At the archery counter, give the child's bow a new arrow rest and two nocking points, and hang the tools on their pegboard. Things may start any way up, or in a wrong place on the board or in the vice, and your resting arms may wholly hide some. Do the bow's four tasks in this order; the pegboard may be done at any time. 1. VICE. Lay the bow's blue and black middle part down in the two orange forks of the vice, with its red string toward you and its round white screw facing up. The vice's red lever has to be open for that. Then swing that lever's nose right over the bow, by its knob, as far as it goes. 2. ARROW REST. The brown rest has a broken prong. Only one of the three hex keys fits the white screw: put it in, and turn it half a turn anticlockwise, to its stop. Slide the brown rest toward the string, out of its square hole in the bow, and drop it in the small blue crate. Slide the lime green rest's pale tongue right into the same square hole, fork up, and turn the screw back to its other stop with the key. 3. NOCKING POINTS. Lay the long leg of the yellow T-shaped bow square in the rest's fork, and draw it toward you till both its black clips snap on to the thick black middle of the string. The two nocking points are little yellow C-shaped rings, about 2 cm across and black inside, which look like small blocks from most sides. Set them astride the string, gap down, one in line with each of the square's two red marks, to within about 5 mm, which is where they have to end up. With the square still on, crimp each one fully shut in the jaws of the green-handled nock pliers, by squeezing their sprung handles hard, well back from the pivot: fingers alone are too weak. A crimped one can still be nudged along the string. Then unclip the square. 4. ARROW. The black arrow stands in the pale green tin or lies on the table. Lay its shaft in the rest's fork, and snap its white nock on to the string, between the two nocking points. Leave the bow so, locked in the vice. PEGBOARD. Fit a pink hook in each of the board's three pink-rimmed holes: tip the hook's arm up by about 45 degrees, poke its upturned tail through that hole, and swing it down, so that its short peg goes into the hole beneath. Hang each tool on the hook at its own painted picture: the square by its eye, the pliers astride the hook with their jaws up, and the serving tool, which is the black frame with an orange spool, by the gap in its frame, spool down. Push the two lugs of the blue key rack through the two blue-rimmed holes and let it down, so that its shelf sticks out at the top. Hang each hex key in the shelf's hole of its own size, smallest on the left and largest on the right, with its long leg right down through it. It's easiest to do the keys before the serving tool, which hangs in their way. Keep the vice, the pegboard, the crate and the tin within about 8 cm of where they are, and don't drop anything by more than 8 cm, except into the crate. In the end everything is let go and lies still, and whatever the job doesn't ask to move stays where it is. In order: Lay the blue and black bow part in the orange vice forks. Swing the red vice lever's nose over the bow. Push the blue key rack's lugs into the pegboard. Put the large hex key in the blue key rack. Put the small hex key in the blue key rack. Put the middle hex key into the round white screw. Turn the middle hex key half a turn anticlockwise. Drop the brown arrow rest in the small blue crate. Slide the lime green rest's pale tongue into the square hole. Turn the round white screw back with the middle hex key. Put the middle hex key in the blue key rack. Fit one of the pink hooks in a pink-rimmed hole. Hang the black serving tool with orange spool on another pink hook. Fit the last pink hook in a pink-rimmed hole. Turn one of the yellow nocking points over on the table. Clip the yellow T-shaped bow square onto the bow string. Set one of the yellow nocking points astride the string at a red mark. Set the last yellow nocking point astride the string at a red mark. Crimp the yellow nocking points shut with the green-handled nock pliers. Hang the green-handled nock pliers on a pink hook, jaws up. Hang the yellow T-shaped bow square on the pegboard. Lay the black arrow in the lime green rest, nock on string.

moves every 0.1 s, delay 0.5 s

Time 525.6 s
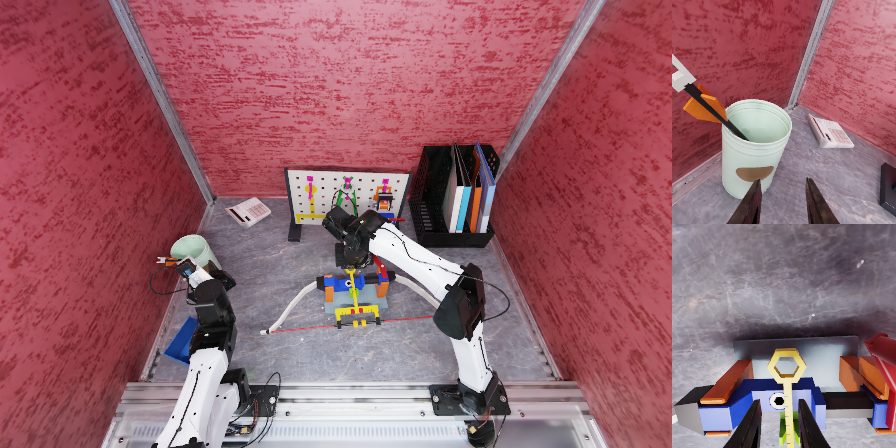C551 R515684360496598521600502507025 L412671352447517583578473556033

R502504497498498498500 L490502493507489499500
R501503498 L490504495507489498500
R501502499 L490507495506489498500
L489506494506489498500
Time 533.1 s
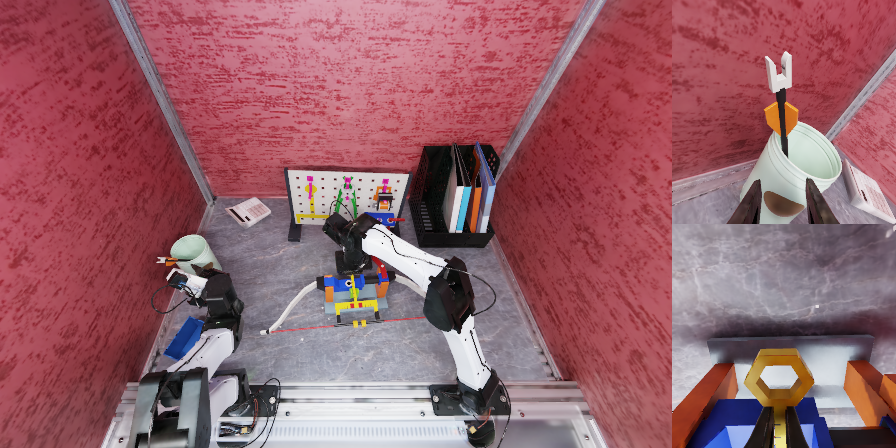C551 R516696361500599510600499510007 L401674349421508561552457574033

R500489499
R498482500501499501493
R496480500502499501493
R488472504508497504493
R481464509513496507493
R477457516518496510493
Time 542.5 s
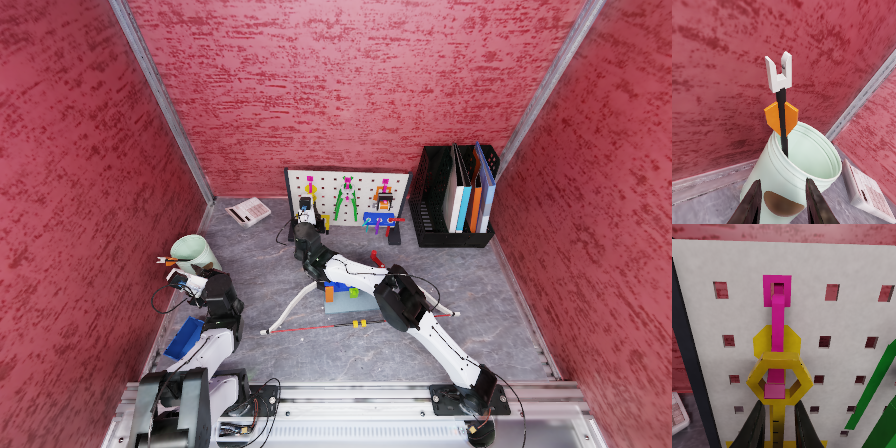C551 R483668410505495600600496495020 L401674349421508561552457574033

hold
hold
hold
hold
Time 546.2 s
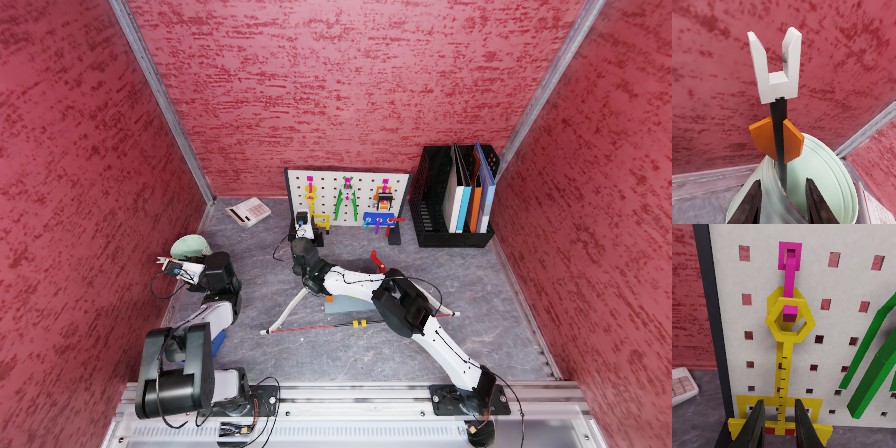C551 R482675401503498600600492497020 L393677357414515548536451580033

R500491497 L494495505
R499503499 L496495504
R499508501 L496495503
R499508501 L496495503
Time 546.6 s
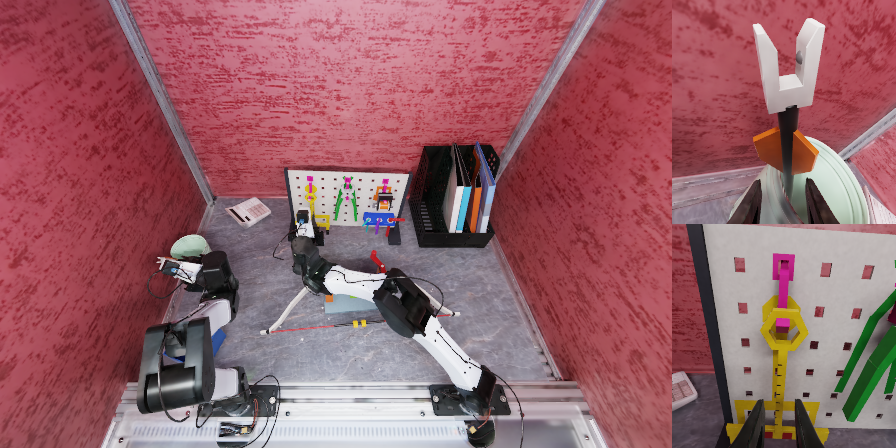C551 R483671400504497600600494495020 L391678358413516547535451580033

R499507501 L496495503501499502494
R499507501 L496496503501499502494
R499507501 L498498501
R499506501 L499499500
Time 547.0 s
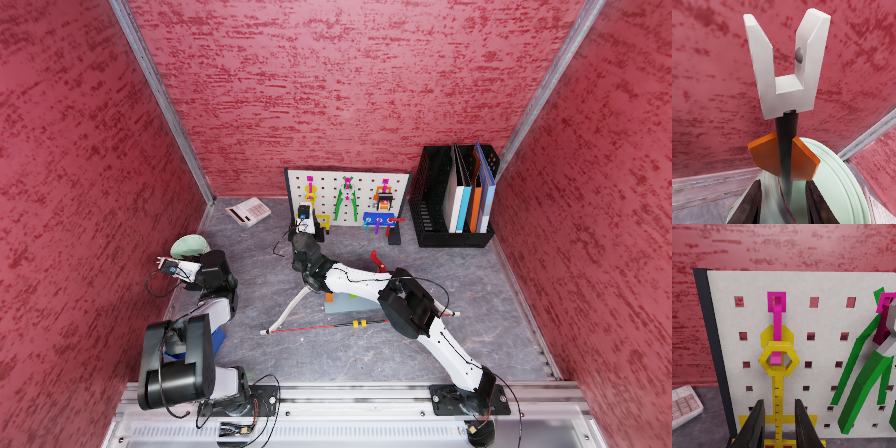C551 R483665399505495600600497495020 L390678359414516548535451580033

R499506501
R499506501
R499506501 L499500499499499500473
R499506501 L499501499499499500473
R499506501 L500501499499500500491
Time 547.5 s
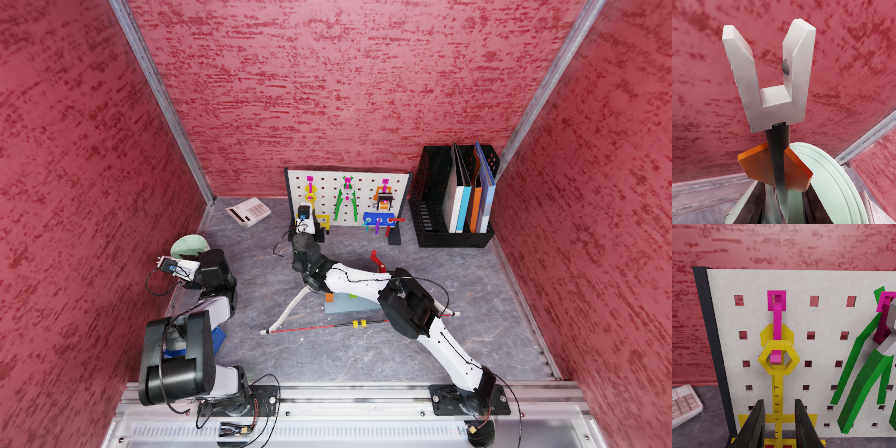C551 R483665399505495600600497495020 L389677359413515547535451580028

R499505501 L500502499499500499494
R500505501 L500502499499500499494
R500505501 L500502499499500499494
R500504501
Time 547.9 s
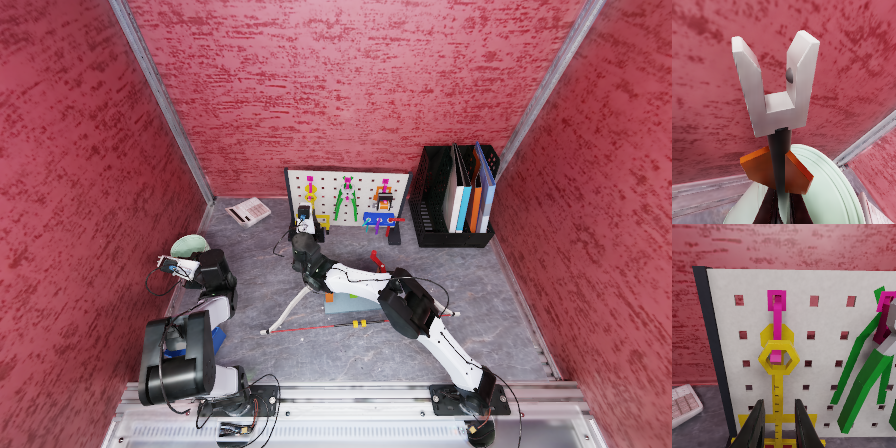C551 R483665399505495600600497495020 L389676360413514548535451579009

R500502501
hold
hold
hold
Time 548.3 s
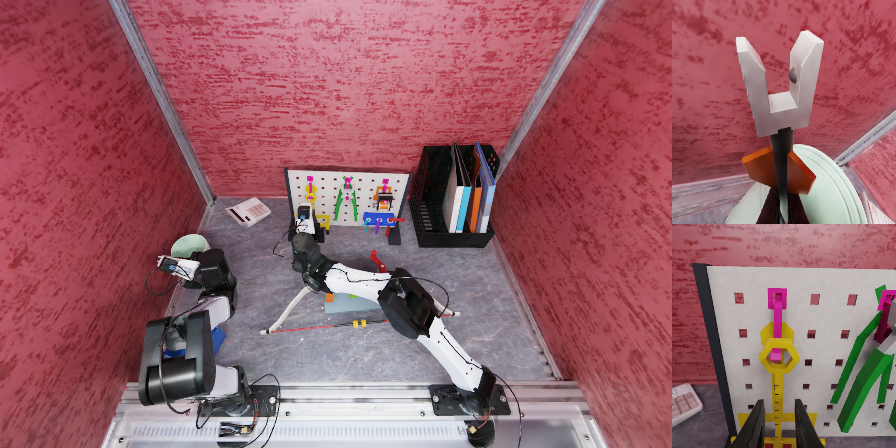C551 R483666399505496600600497495020 L389676360413514547535451580007

hold
hold
hold
hold
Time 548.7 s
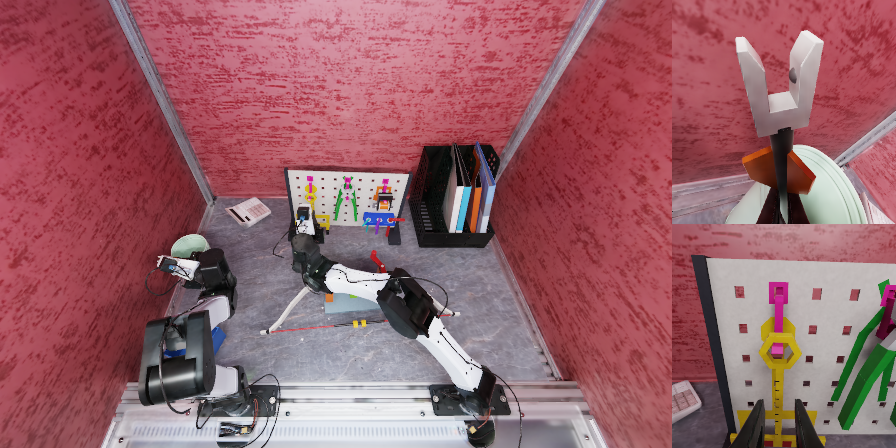C551 R483667399505496600600496495020 L389676360413515547535451580007

hold
hold
hold
hold
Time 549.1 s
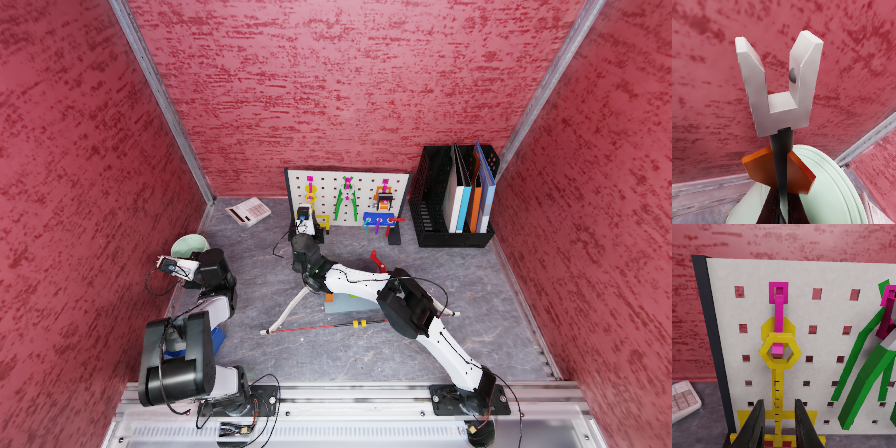C551 R483667399505496600600496495020 L389676359413515547535451580007

R489490494500496501500 L500498499
R477482488499492501500 L500496499
R467474483498488502500 L500494498
R470473483499489503500 L500494499
R475464489497487505500 L499493500
R482456497496486508500 L499492500
R487450500496487509500 L499492501
R498443506494486514500 L499491500
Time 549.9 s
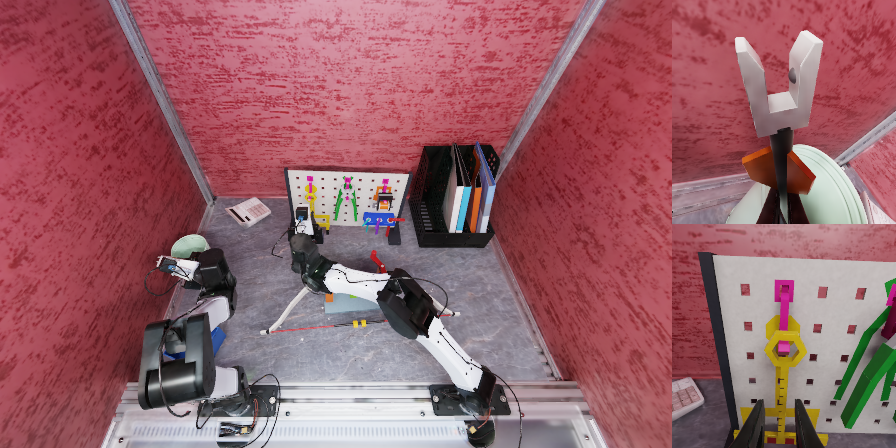C551 R481667398502497600600495498020 L389676359413516547535451580007

R508441511491486517500 L499489500
R516445515488486520500 L498488500503499501494
R519449515486487522500 L498487501503499501494
R518460508483487521500 L498484501503499502494
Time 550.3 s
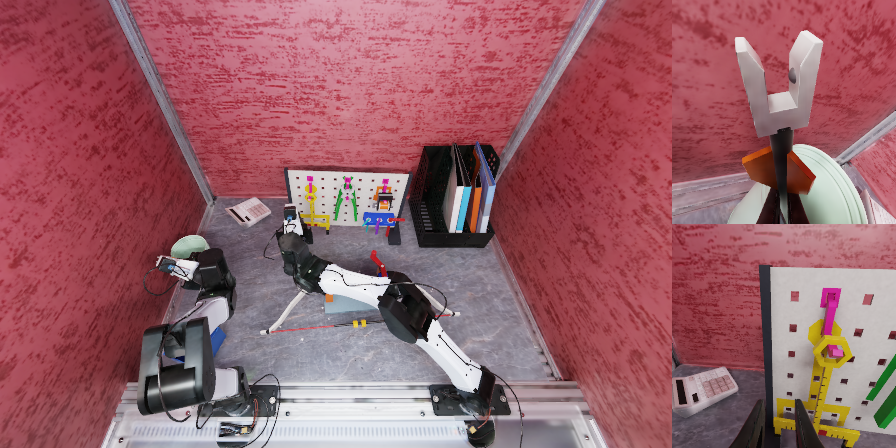C551 R471664395489502599599497511020 L389676358413517547535452581007

R514468501481487521500 L498482500504500502494
R512474494480487520500 L498478498504500502494
R512475490480488520500 L498477498504499501494
R512474486479489519505 L499477499504500501494
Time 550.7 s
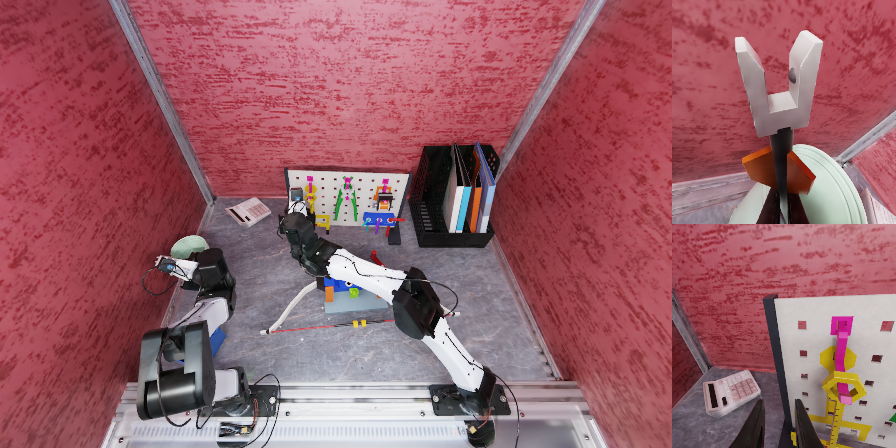C551 R472654400476511597597512522020 L389676358413518547535453581007

R512472483479490519505 L499478500504500501494
R512471480479492519500 L499480499503500501494
R513473477478493518500 L499480499
R513475475478493518500 L499479499
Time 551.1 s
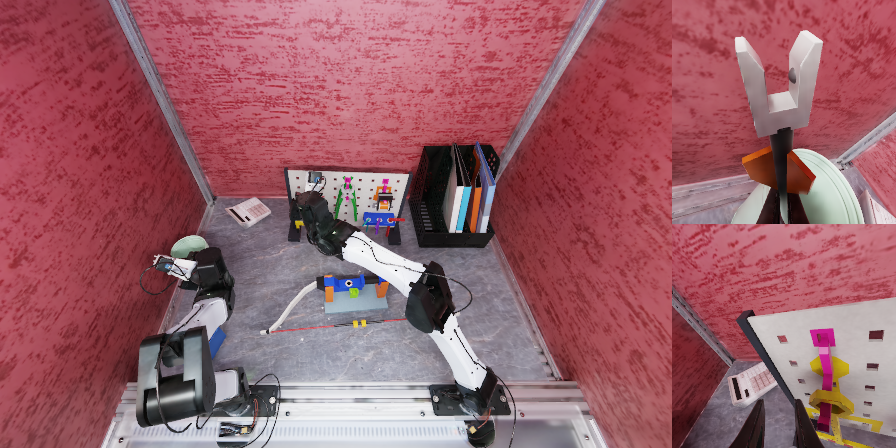C551 R477652404465525590591533527020 L389673357413517547535453581007

R513476473477494517500 L499479499503500501494
R513478471477495516500 L499479499
R512479470477496515500 L499479499
R512480468477496514500 L499479498
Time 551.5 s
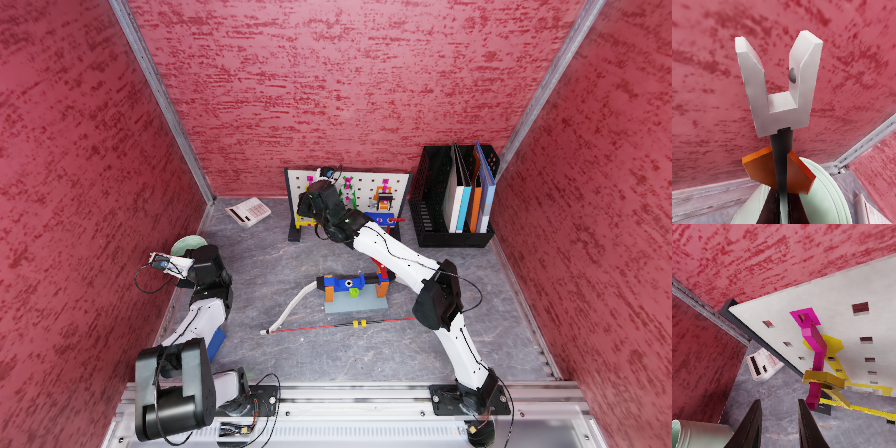C551 R480653402454540579583551522025 L389669356413517547534453581007

R513480468476497514500 L499479498
R513479469478498513500 L499479499
R513477472481499512500 L499480499
R511476474484499510500 L499481500
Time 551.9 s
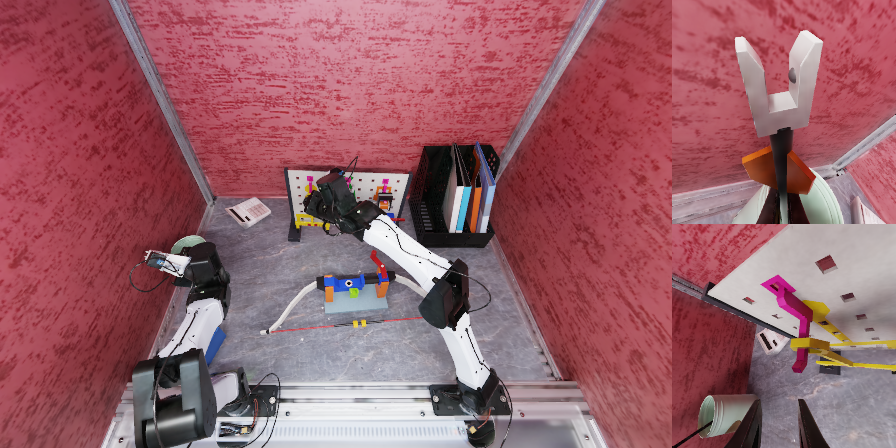C551 R483655396446553565575566509025 L389665355413517546534453581007

R508474480491499508500 L499485500503501501494
R507475483493499507505 L499486501503501501494
R507474486494499507505 L499486501503500501494
R509473486494500507500 L499483501504500501494
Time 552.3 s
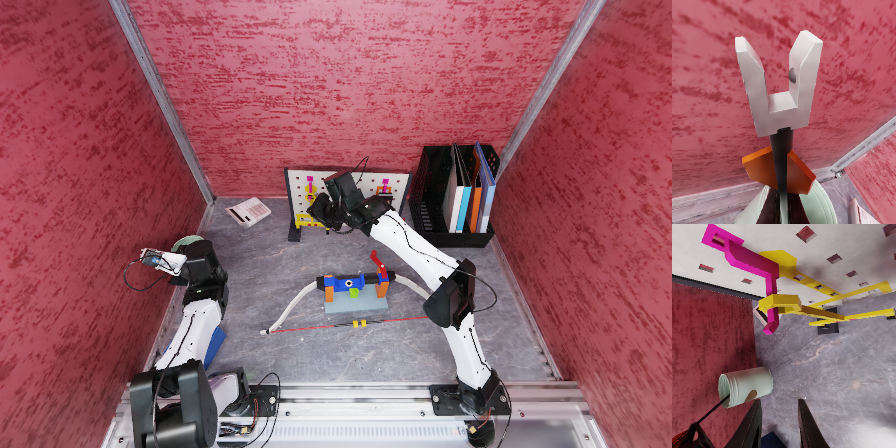C551 R486658389440563549569572491025 L389661354413517546534453581007

R509473487495500507500 L499482501504500501494
R509475487495500506500 L499481500505500501494
R508475487496500505500 L499483500504500501494
R507474489499500505500 L500485501504500501494
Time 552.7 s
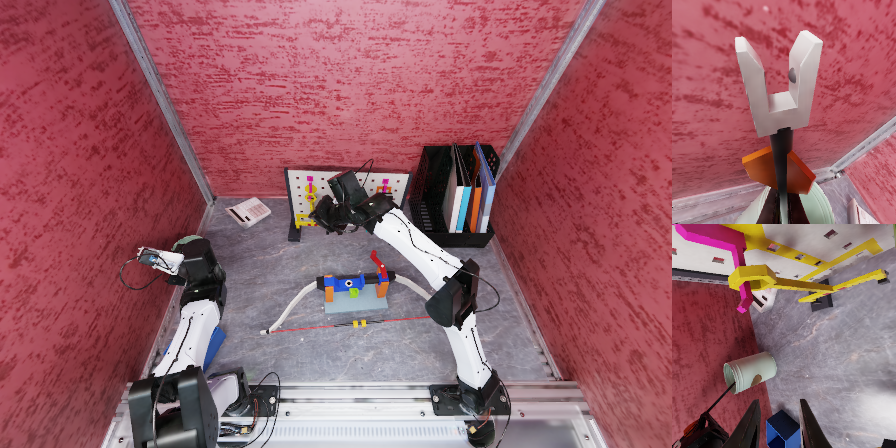C551 R487659385438567540566573480028 L388659353413517546534454582007

R506472492501499504500 L500487502504500501494
R506471494503499504500 L500488502505500501494
R506471495504499504500 L500488502505500501494
R505474497504500504500 L499488502505500501494
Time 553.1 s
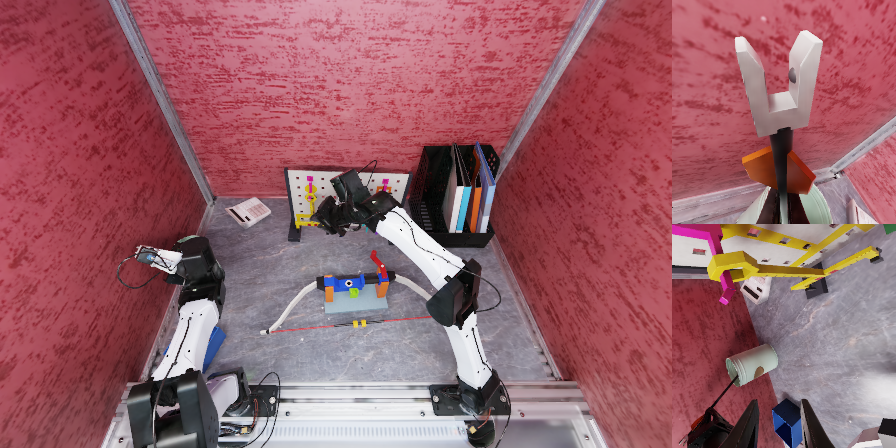C551 R488660382436569534564572472029 L388657353413518546534454582007

R505475497504500504500 L499488502505500501494
R505477497504500503500 L500491502504500501494
R503483498503500502500 L500493501504500501494
R501494499 L500496501
